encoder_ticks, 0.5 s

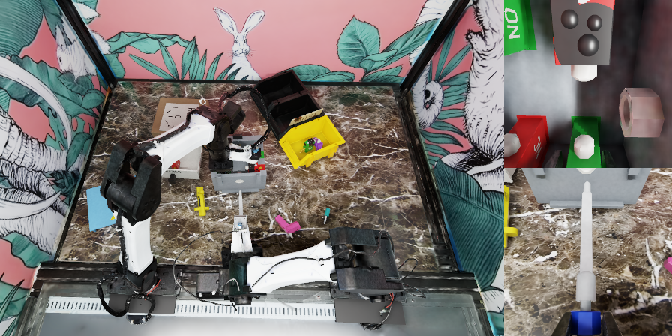R joints 94 109 68 -48 50 88, 107 38 72, 76 6 -65, 7 -100 0, 21. L joints -30 115 90 -63 0 55, 329 102 72, 1 -4 -100, -100 -6 -1, 29. Camera -97 6 875, 47 1 -88, 2 -100 0
3117,3288,2825,1507,2612,3052,21,1702,3352,3069,1337,2053,2669,29

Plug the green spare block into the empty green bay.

3117,3288,2825,1507,2612,3052,0,1701,3354,3088,1313,2050,2666,28
